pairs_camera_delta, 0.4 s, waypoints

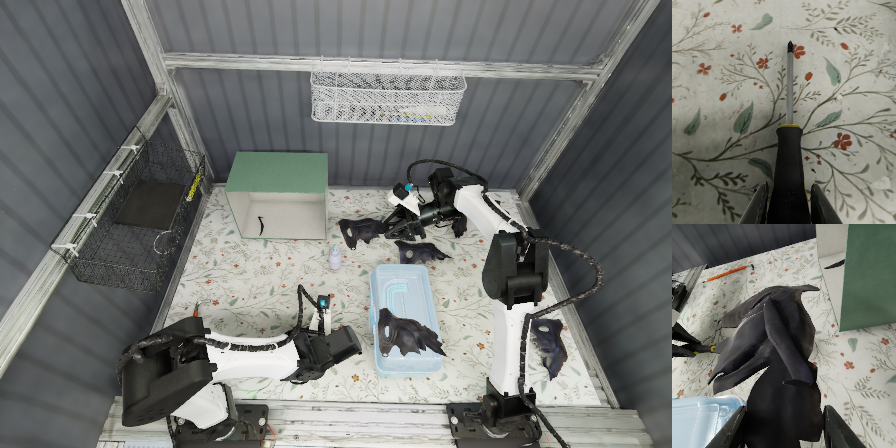R 144 14 895, -88 35 32, 4 -61 79, 46. L -36 285 845, 6 0 100, 99 11 -6, 24. Camera 877, 1 -62 -78

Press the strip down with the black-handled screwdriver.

R: position x=+0 y=+0 z=+0 rotation rx=+0.0 ry=+0.1 rz=+0.0 grip=-11 | L: position x=+4 y=-9 z=-5 rotation rx=+1.3 ry=+0.5 rz=-1.0 grip=-11
